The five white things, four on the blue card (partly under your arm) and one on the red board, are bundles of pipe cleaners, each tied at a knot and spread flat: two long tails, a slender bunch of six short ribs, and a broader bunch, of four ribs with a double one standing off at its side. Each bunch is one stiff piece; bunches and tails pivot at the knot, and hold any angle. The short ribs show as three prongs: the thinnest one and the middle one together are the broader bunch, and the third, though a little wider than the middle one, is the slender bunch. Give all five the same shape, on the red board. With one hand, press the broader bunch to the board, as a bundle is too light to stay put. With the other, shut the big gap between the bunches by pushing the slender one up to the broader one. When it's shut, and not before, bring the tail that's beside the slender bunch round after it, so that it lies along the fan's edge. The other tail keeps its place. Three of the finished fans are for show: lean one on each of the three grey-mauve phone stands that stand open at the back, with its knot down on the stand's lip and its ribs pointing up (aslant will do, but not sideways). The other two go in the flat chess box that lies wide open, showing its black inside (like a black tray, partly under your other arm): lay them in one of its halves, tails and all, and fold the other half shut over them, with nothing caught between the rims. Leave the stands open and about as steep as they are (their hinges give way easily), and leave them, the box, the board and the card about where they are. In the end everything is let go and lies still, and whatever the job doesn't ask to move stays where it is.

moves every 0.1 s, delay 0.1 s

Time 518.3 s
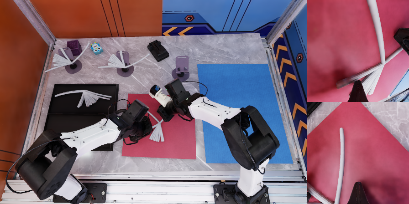C566 R501715330447583516561524575000 L492714308543589513583455534000

R515497488 L496504499499499503500
R518498486 L496504499499499503500
R518498486498500498500 L496504499499499503500
R518498486498501498500 L496504499499499503500
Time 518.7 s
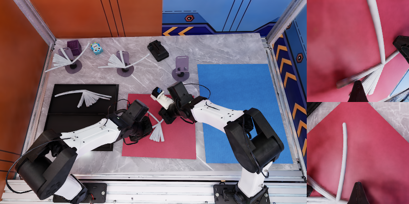C566 R503715327446582516560525576000 L492714308543589513583455534000

R518498486498501497500 L496504499499499503500
R518498484498501497500 L496504499499499503500
R518498484498501497500 L496504499499499503500
R517499483499501497500 L496504499499499503500
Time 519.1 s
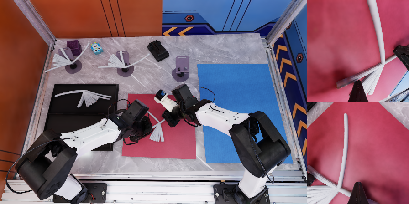C566 R507715324445582516560525576000 L492714308543589513583455534000

R517499483499501497500 L496504499499499503500
R515499483499501497500 L496504499499499503500
R514499483499501497500 L496504499499499503500
R513499482499501497500 L496504499499499503500
